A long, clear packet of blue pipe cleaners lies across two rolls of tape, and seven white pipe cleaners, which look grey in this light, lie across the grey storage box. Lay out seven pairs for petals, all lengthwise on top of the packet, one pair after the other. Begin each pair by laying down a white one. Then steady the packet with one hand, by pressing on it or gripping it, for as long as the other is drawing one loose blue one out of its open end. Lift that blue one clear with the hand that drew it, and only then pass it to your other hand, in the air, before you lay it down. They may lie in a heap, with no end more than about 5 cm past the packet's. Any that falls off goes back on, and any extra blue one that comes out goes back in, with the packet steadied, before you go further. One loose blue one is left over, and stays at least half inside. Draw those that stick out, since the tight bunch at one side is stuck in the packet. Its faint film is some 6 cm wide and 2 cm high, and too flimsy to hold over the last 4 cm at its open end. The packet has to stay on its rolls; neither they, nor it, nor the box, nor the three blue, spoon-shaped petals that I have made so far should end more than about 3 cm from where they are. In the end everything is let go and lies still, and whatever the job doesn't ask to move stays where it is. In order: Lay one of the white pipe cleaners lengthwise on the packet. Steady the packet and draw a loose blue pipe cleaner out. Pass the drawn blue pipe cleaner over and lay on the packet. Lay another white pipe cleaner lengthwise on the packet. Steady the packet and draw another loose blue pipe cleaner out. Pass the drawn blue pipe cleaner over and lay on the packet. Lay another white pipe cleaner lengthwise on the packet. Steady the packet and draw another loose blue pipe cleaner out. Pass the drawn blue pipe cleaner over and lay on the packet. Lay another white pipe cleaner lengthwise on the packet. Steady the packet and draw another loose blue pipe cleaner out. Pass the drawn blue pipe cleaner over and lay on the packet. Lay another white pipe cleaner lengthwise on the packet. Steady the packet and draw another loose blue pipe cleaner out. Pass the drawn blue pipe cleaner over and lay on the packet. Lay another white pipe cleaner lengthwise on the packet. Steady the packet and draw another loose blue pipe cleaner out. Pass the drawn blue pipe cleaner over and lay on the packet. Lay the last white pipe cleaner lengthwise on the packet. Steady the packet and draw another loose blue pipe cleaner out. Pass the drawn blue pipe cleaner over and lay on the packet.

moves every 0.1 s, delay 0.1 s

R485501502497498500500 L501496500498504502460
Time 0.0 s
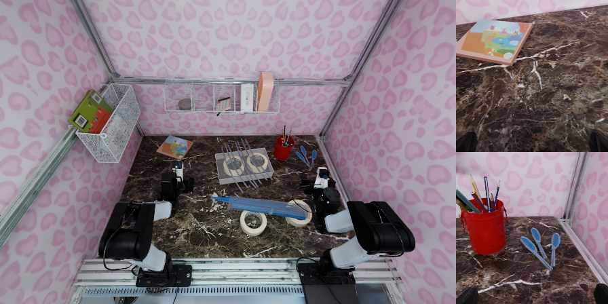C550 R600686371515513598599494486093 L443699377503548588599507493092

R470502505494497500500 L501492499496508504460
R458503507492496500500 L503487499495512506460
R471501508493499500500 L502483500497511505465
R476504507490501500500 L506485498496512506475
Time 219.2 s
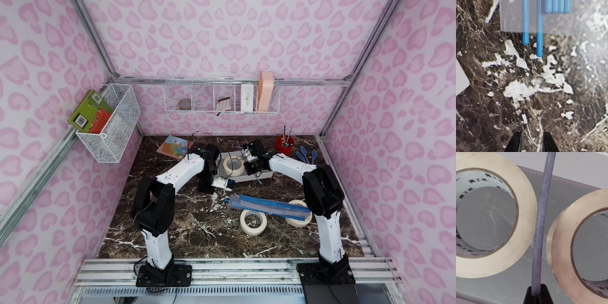C550 R528707393479588543590501543002 L481697354514599496482499402018

R504446487501480501499
R511449475501477501499
R516455466503477503499
R517469459502477503499
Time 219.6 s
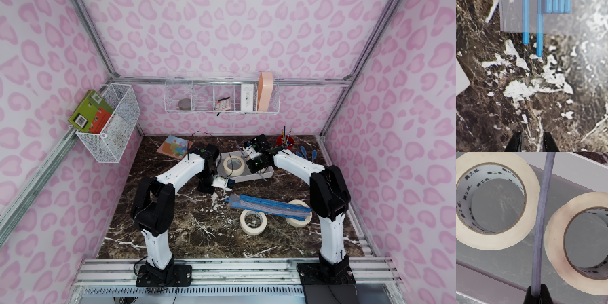C550 R531698390475588539584500554002 L481697354514599496482499402018

R517486453500477502499
R515491456500477502499
R515491456501477502499
R508487472503482503499
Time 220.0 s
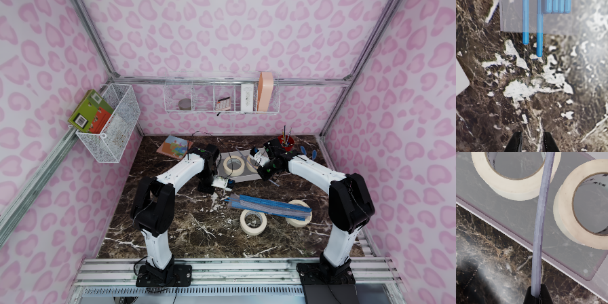C550 R540696375468590531571501570002 L481697354514599496482499402018

R508486471503482504499
R510488467503481504499
R515491458502480504499
R509489469502484504499
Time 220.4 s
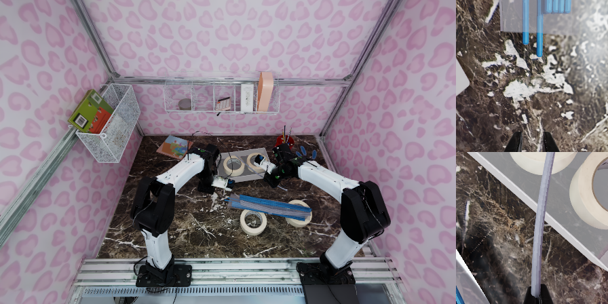C550 R544695367464589528562501578002 L481697354514599496482499402018

R508489469502483504499
R510492464501481503499
R516494454500479503499
R510492465500483503499
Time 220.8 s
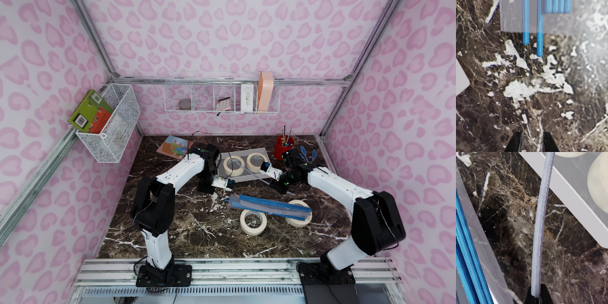C550 R551695357460589523549500587002 L481697354514599496482499402018

R509492465501483504499
R510495461500481504499
R514496455499480504499
R509494463500483504499
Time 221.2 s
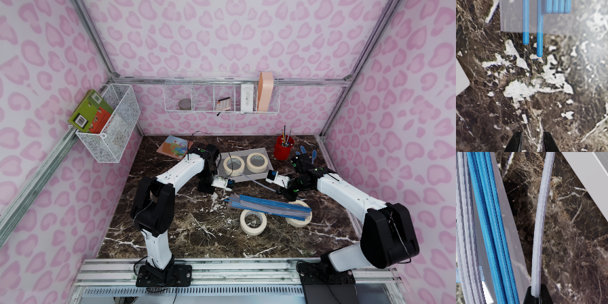C550 R557694348457588518537499593002 L481697354514599496482499402018

R505498467500483504499
R503503469499483504499
R504505471498483504499
R503503474499485504499
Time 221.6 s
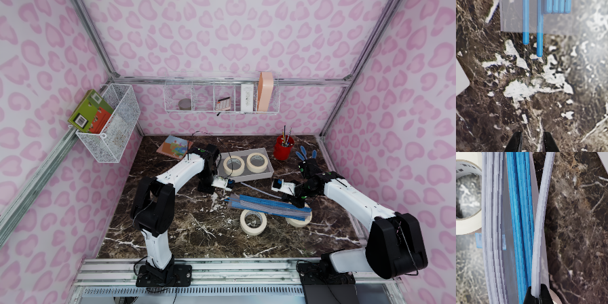C550 R560696343455589513527499596002 L481697354514599496482499402018

R500500477499487504499
R498501481499489504499
R497501484499491505499
R496503486499492505499
